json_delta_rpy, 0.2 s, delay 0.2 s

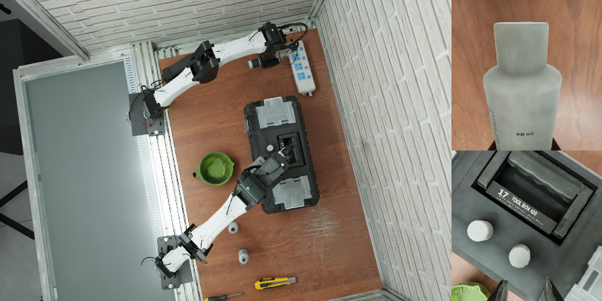R 415 5 228, 37 27 -89, 60 -80 1, 33. L 481 454 57, 4 11 -99, 14 -98 -10, 34. Camera 260 -65 1332, 1 13 -99, 99 -12 -1

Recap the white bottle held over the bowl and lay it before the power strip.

{"right": {"position": {"x": -0.1, "y": 0.4, "z": -0.4}}, "left": {"position": {"x": 0.1, "y": -0.3, "z": 1.0}, "rotation": {"roll": 0.3, "pitch": 0.1, "yaw": -0.4}, "grip": 0.00}}
